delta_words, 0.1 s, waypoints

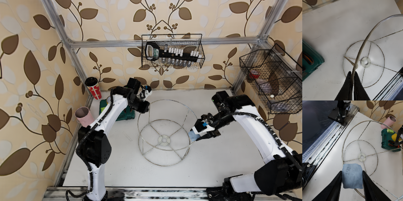R 177 629 337, -70 71 -12, -38 -22 90, 43. L -55 682 527, 42 87 26, 79 -22 -57, 4. Camera 879, -3 75 66, 100 4 0

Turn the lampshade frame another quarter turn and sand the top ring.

R right 0 tipaway 0 close 43 L right 11 away 13 tipnear 2 cw 3 tipright 3 close 4
